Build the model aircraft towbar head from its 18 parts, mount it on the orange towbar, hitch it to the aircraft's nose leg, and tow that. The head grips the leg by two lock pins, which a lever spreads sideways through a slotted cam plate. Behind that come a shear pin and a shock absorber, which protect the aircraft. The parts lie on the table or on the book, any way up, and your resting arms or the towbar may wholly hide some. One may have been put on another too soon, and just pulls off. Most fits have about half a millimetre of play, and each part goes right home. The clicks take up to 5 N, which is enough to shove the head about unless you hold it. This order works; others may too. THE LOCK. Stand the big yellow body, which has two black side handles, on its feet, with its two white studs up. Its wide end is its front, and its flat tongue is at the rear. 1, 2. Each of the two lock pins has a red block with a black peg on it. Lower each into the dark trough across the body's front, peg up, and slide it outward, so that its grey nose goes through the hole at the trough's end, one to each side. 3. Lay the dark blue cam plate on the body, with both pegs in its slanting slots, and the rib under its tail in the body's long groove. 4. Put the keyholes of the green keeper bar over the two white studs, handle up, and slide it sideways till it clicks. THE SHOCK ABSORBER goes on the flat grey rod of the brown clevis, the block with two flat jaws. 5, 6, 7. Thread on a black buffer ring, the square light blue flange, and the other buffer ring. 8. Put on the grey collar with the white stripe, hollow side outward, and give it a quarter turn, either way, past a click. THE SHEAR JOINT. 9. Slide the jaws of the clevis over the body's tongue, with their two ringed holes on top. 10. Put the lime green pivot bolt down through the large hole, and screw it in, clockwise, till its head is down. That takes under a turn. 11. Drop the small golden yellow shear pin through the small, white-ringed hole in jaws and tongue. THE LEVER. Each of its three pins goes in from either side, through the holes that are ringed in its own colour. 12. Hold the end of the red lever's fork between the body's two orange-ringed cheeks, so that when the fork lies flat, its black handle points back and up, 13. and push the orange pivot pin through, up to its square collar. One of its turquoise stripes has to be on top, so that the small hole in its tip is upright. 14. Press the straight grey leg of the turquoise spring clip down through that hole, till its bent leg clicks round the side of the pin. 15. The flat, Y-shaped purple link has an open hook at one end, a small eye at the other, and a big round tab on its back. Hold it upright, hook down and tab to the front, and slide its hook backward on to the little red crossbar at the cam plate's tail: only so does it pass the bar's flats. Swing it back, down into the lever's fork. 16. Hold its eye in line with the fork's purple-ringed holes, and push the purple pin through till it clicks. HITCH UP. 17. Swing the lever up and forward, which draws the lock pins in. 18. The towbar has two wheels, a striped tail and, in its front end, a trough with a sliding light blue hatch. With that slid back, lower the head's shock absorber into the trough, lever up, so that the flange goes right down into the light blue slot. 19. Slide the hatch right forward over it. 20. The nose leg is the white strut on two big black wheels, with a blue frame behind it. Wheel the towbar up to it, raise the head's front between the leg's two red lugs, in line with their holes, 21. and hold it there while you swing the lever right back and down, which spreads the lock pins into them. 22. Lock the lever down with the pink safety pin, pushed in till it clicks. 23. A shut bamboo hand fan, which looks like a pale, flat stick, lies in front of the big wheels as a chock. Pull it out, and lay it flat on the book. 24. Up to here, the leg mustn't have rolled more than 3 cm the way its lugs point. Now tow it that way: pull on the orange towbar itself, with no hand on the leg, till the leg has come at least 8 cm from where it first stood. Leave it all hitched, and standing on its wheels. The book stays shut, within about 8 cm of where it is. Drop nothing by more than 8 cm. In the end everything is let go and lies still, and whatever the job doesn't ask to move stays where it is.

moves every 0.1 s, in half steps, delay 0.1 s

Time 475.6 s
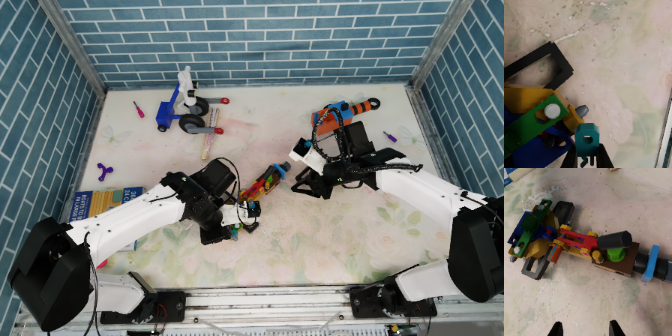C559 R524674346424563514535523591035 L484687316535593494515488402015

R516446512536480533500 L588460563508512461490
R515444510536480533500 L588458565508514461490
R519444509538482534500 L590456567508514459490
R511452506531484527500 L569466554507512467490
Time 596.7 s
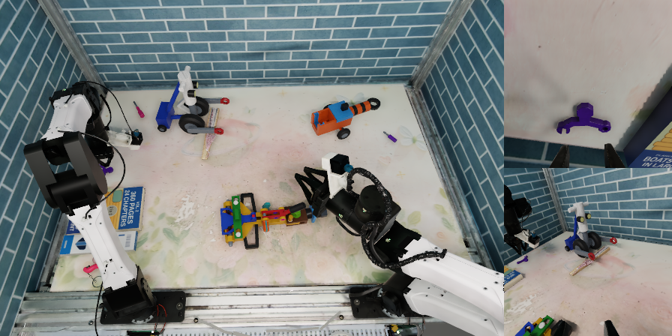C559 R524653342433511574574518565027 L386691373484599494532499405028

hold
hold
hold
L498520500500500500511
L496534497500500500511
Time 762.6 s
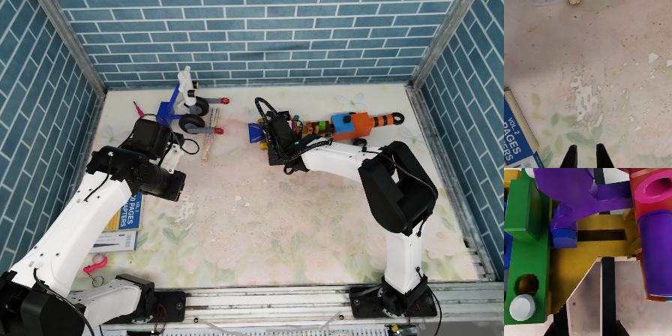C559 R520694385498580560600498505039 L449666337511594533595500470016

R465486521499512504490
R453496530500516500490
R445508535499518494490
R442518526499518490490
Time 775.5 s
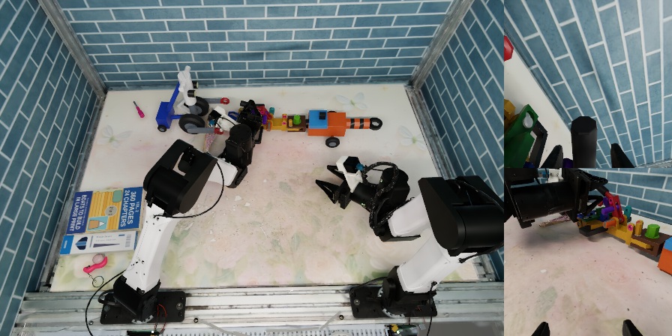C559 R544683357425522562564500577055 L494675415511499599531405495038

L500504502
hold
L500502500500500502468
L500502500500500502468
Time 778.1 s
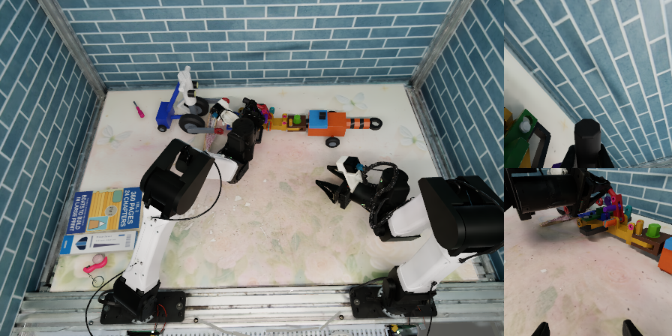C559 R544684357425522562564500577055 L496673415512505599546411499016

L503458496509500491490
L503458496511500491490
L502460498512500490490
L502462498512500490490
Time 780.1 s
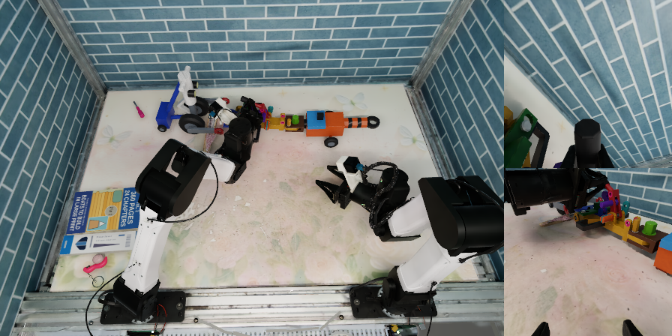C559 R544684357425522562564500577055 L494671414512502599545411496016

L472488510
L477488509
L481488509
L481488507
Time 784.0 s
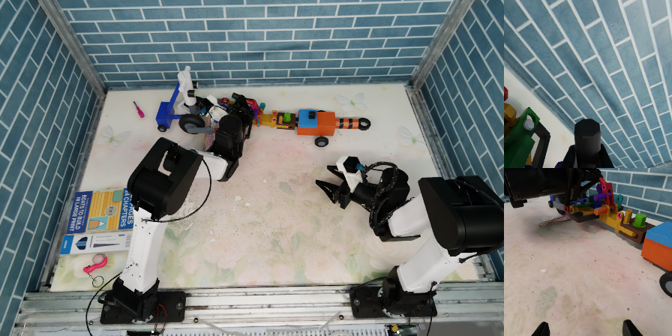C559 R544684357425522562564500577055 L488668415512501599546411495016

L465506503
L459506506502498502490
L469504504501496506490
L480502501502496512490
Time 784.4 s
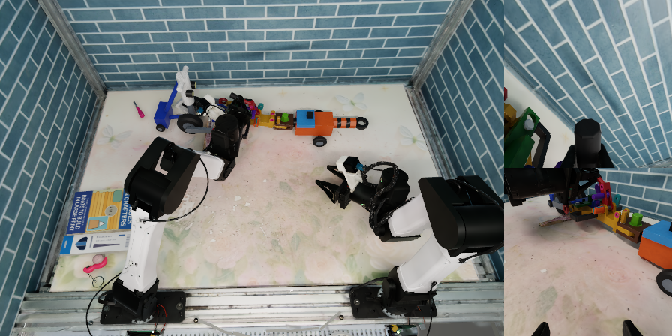C559 R544684357425522562564500577055 L486668416512501599548412495016

L488500500502496512490
L492498501503498510490
L492498499503498510490
L492500499501498508490
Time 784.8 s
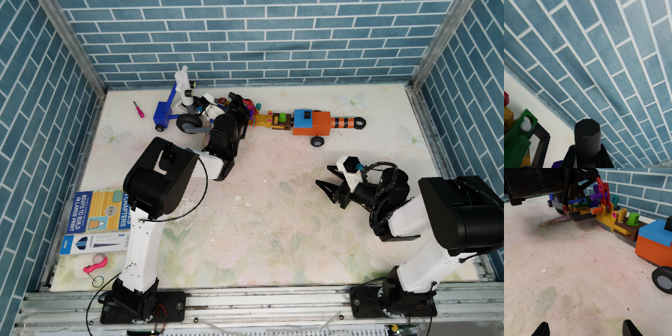C559 R544684357425522562564500577055 L485668416512501599552415495016

L494500499501498506490
L494502501
L494504501
L492504501
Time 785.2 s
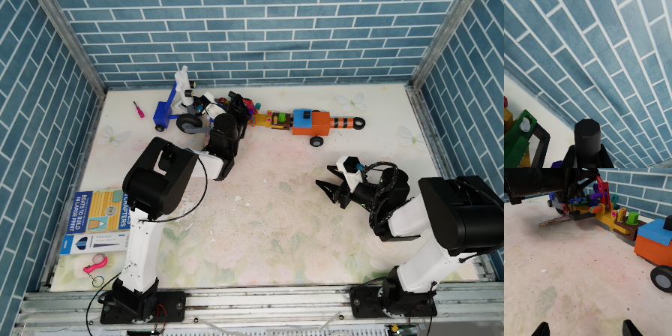C559 R544684357425522562564500577055 L485667416512501599553416494016

L494504499
L494504499
L494504499
L496502499
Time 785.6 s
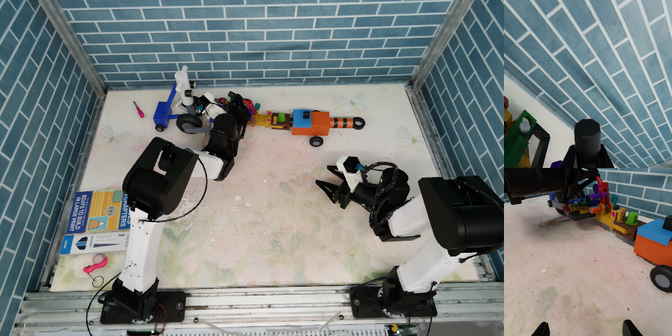C559 R544684357425522562564500577055 L485667416512501599554416494016

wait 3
L498504502501498496490
L495504503499498490490
L494506503498500484490
L491508505499500480490
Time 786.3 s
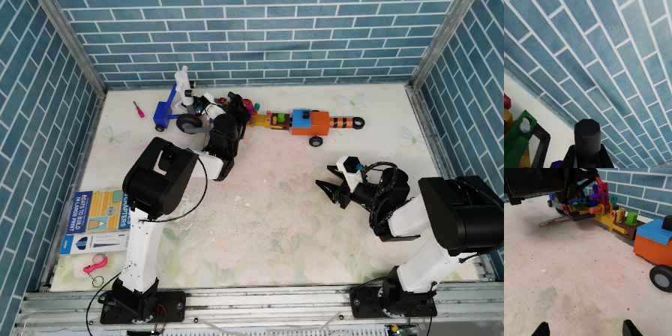C559 R544684357425522562564500577055 L485668416511501599552415495016

L493508505498500484490
L495506503500500488490
L497506504501502490490
L497504504501502492490
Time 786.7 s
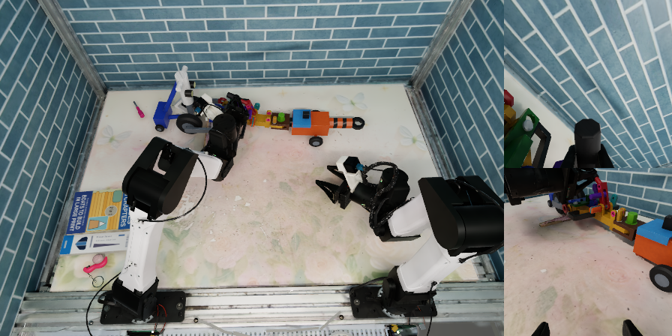C559 R544684357425522562564500577055 L484668416510501599549413496016

L495504503501502492490
L491506505501502494490
L489504505
L487504504
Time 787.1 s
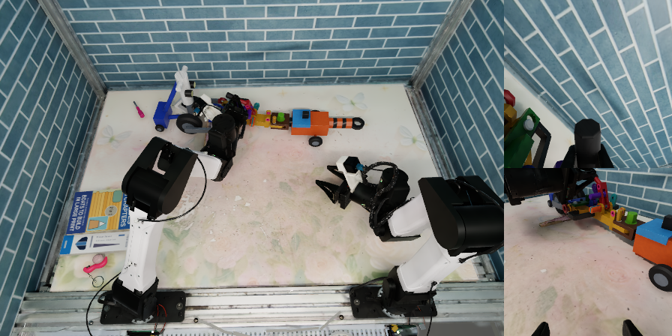C559 R544684357425522562564500577055 L483668416510501599548412496016

L487502504
L490502503
L492500503
L494498501
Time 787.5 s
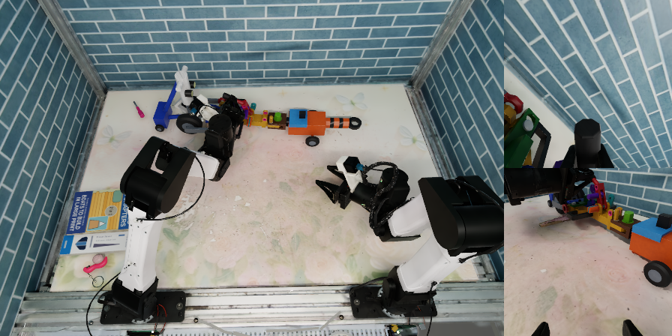C559 R544684357425522562564500577055 L480669416509502600548412497016

L498498502
hold
L506494499502502502490
L512492498503502506490
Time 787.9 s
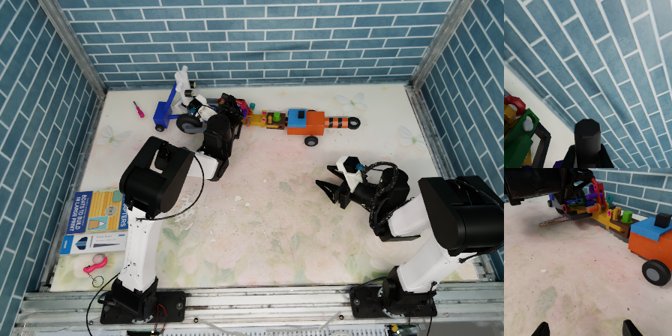C559 R544684357425522562564500577055 L480669416510502600548412497016

L510492497503502506490
L512492498503504508490
L514492498503502508490
L514492498501502508490
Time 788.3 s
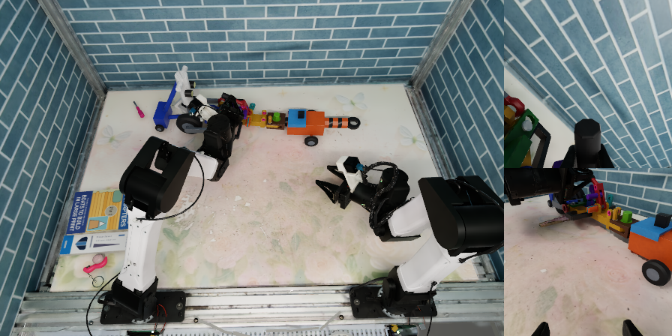C559 R544684357425522562564500577055 L480669416510501600550413496016

L512492500501502506490
L510492499
L510492499
L512492500
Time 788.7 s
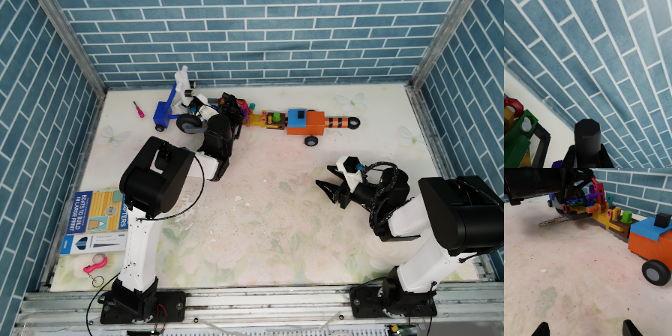C559 R544684357425522562564500577055 L481668416510501599551414496016

L510492499501502506490
L508492501
L506494503
L504496503
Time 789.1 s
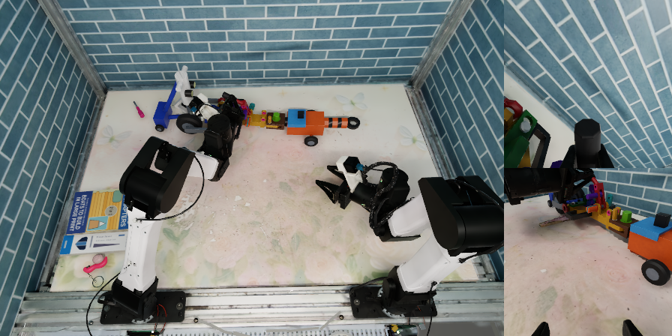C559 R544684357425522562564500577055 L481668416510501599553415495016

L504496503
L504496503
L504498503
L504498501
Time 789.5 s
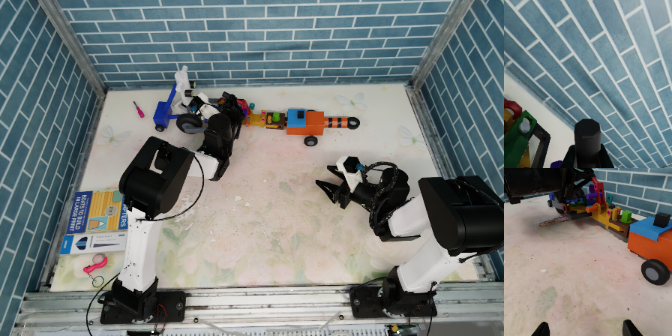C559 R544684357425522562564500577055 L481668416510501599554416496016

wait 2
L504498501
L504496499502500502490
L504496499
L504498499
hold
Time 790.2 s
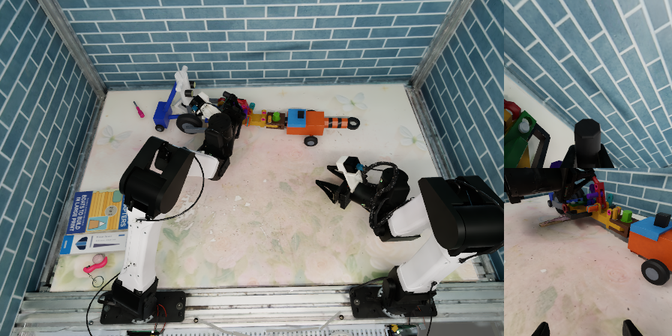C559 R544684357425522562564500577055 L481668416510501599555416495016

hold
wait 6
L506496499501500508490
L512492500504500517490
L516490498503500523490
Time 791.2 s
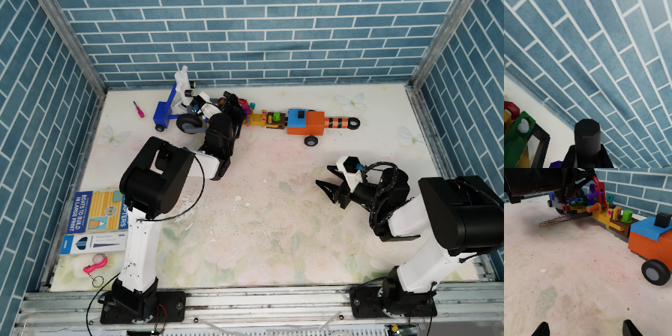C559 R544684357425522562564500577055 L483667416510500599558419494016

L516490498503500525490
L514496498500498526490
L510498497500498526490
L510498499500498526490
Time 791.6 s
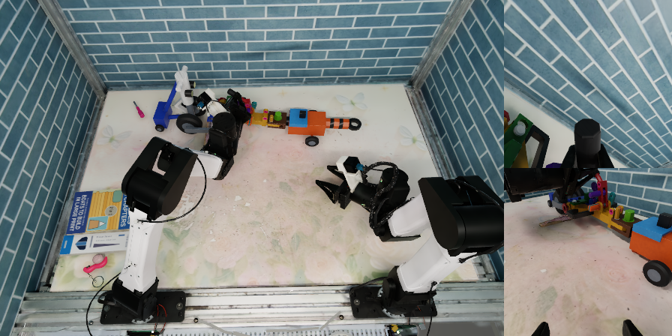C559 R544684357425522562564500577055 L485665416511499599566425492016

L510500499500498528490
L512500500500498528490
L514500498500498530490
L510502499499498524490
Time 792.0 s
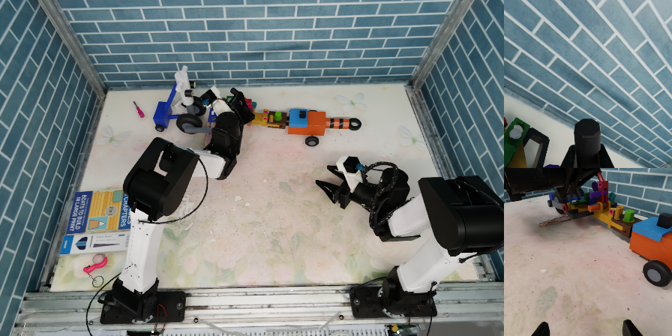C559 R544684357425522562564500577055 L488664415510499599574433492016

L506502501499498518490
L502504500498500512490
L500504502497500508490
L498506502497500508490
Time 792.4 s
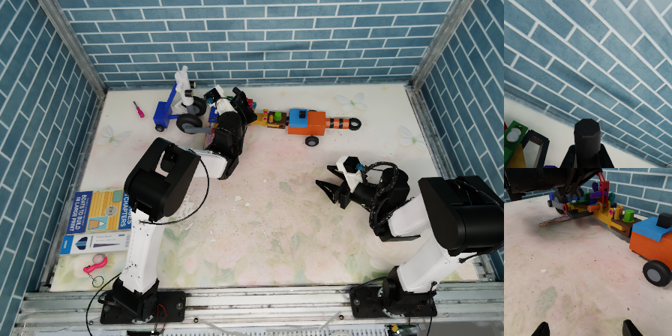C559 R544684357425522562564500577055 L488664415510499599576436491016

L498506502497500506490
L498504502
L498504502
L498504502
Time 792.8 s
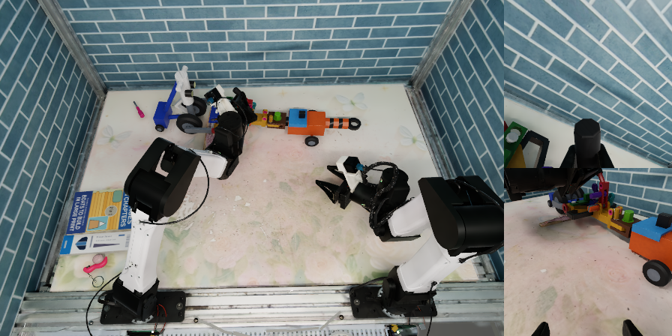C559 R544684357425522562564500577055 L488664415510499599577437492016

L496502499
L498502500
hold
L510508497498498516490
L523514495498498532490
L531516494500498544490
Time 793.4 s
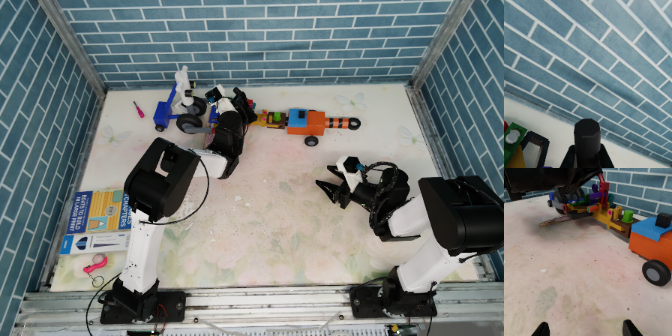C559 R544684357425522562564500577055 L489664415510500599581441492016

L535522493499498552490
L537528493498498554490
L537536495498498556490
L539546495498500558490
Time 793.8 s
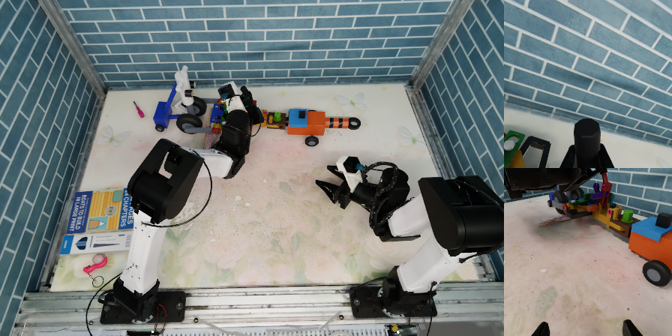C559 R544684357425522562564500577055 L494663414511501599592461491016

L539552497498500560490
L539560497498500560490
L539566497497498562490
L539574497495500564490
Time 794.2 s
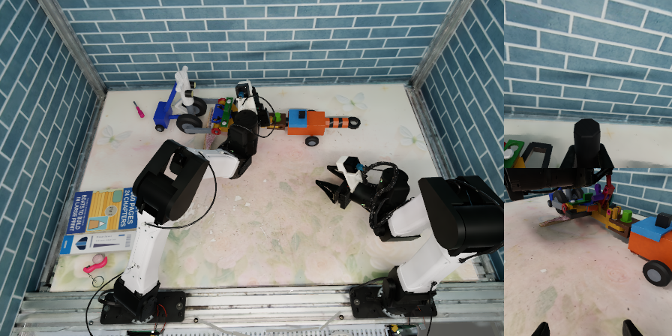C559 R544684357425522562564500577055 L500664414511502599599488490016

L539582495495500564490
L535588495495500566490
L535594495493500566490
L533602495493500568490
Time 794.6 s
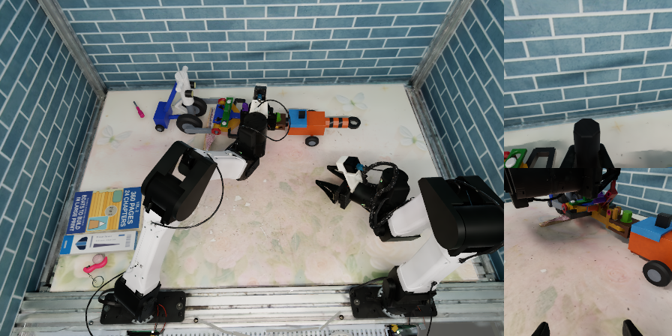C559 R544684357425522562564500577055 L505666413510502599599510490016

L531608494490502569490
L529612494492502570490
L527612494492502572490
L525616493492502572490
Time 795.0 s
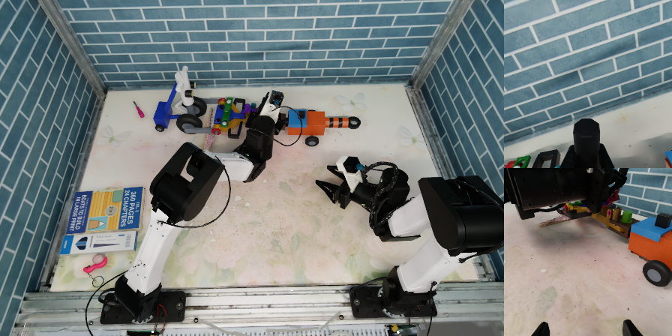C559 R544684357425522562564500577055 L509669413510502599594534490016

L523618493492502574490
L521620493492502572490
L515618492491502567490
L511614493489502561490
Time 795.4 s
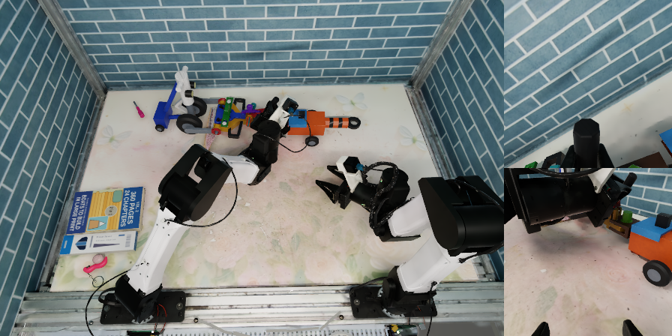C559 R544684357425522562564500577055 L513673413511501599583555491016

L507610493487500551490
L505608495487500547490
L505608495487500547490
L505610493487500549490
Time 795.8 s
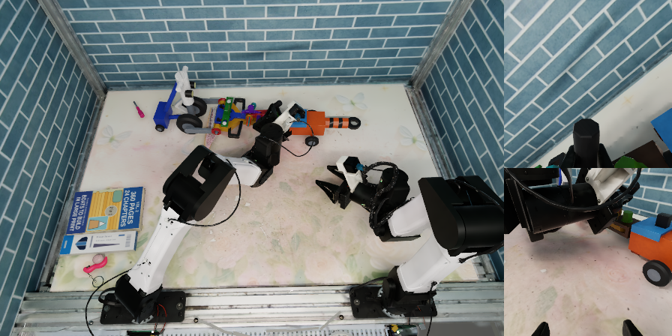C559 R544684357425522562564500577055 L514676413511502599573568490016

L503610492489502549490
L501606492488500543490
L499602494487500537490
L497596494486500530490
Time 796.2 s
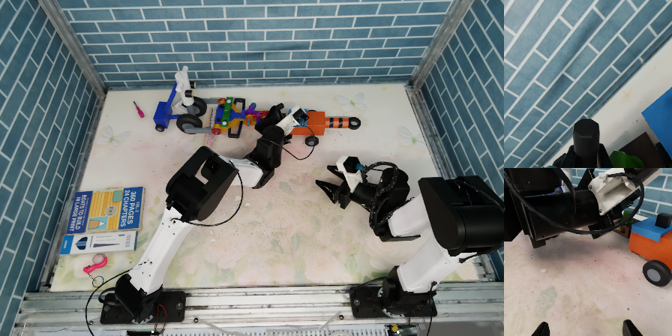C559 R544684357425522562564500577055 L515678412512502599566574491016

L497594494486500526490
L497594495486500524490
L497594494486500524490
L495588495485500520490
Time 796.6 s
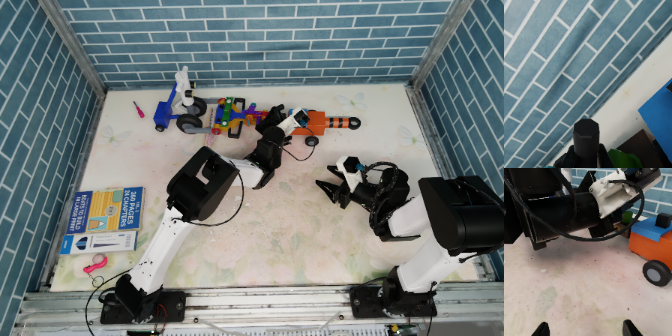C559 R544684357425522562564500577055 L515679412511501599564577492016

L493584495484498516490
L493584495482500516490
L495582493482500516490
L495582493480500515490
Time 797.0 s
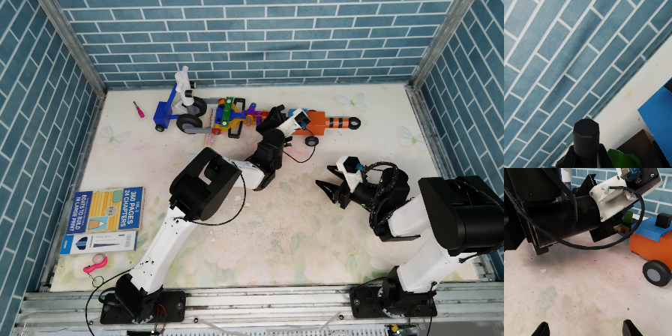C559 R544684357425522562564500577055 L515679412511498599564577494016

L497580494478502515490
L495580493477500517490
L495580493477502517490
L499564496482500514490
L501552496486500512490
L506540497489500509490
L508528497491500507490
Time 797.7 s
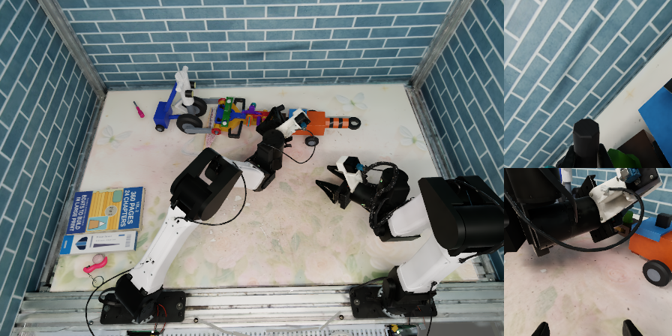C559 R544684357425522562564500577055 L516679412510498599564577495016

L512526498491500507490
L515524496491500507490
L517524496491500507490
L517524496491500507490
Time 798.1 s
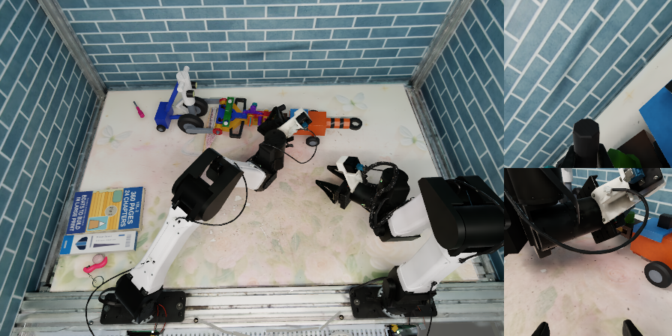C559 R544684357425522562564500577055 L517679412510498599564577496016

L513526496491500507490
L510526497491500507490
L506526497491500507490
L505526497491500507490
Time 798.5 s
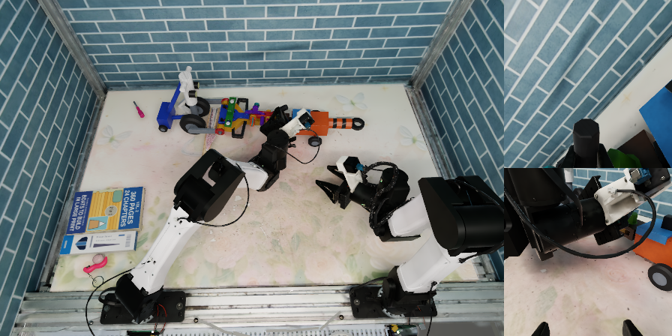C559 R544684357425522562564500577055 L518679412510497599564577496016

L505524497491500507490
L505526497491500507490
L505524497491500507490
L502524498491500505490
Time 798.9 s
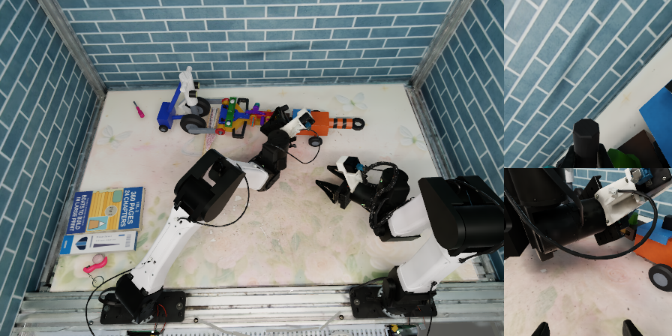C559 R544684357425522562564500577055 L519679412510498599564577495016

L502524498493500505490
L500522498493500505490
L500522498493502505490
L500522498495502505490
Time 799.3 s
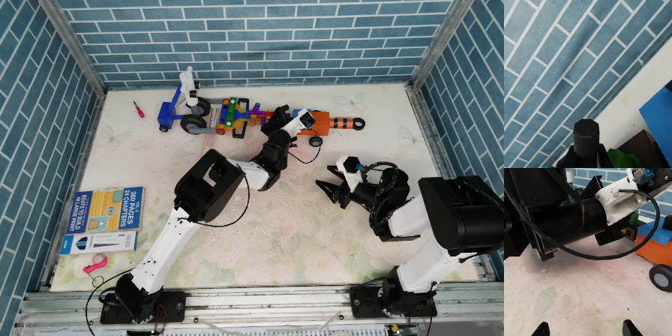C559 R544684357425522562564500577055 L519679412510498600564577495016

L500522498495502505490
L500520498495502503490
L496508501498500502514
L491496505500500500511
L491496505500500500509
L494504503
